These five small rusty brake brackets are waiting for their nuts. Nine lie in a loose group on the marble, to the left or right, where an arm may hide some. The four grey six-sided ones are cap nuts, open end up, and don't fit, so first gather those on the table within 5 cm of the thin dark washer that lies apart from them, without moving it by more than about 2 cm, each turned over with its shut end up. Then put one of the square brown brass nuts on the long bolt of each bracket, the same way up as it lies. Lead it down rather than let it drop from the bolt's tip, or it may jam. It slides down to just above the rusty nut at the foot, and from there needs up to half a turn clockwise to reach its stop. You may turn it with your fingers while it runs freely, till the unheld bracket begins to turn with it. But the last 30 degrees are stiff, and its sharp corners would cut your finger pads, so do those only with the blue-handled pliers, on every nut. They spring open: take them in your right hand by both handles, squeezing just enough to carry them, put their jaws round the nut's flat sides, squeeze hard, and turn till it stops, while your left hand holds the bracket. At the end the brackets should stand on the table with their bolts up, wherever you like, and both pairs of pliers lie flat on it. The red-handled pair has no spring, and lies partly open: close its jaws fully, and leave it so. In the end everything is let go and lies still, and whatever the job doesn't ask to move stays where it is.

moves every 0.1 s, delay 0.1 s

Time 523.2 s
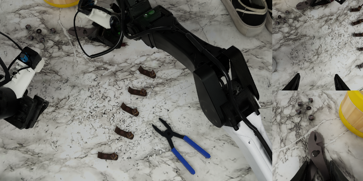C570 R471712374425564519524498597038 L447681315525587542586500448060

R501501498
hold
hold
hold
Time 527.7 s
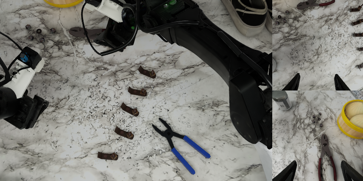C570 R480688363425564519523499597079 L447681315525587542586500448060

R501507499
R501506499
R501506500
R501506500
R500505500
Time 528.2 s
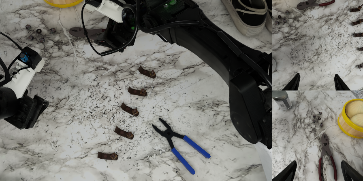C570 R480688363425564518523499597079 L447681315525587542586500448060

R500505500
R500504500
hold
hold
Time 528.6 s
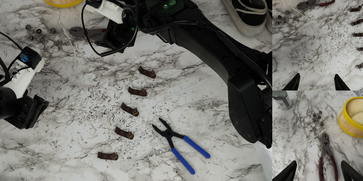C570 R480689363426565518523500597079 L447681315525587542586500448060

hold
hold
hold
hold
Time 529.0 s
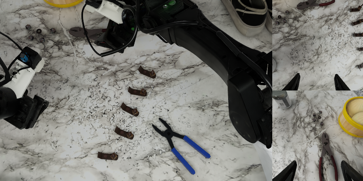C570 R480689363426565518523500597079 L447681315525587542586500448060

hold
hold
hold
hold
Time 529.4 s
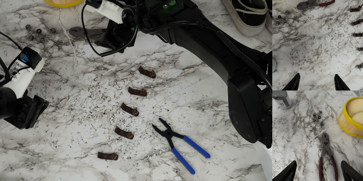C570 R480689363426565518523500597079 L447681315525587542586500448060

done
